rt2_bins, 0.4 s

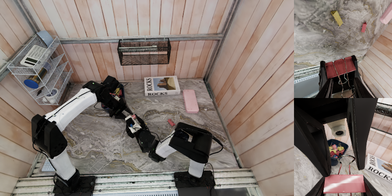R 282 8 167, 91 42 -2, 41 -86 30, 51. L 281 24 205, -13 -61 -78, 40 -75 52, 33. Camera -142 -72 857, 64 -1 -77, -4 -100 -2

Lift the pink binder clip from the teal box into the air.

0 131 93 114 111 161 127 141 150 144 123 152 112 106 159
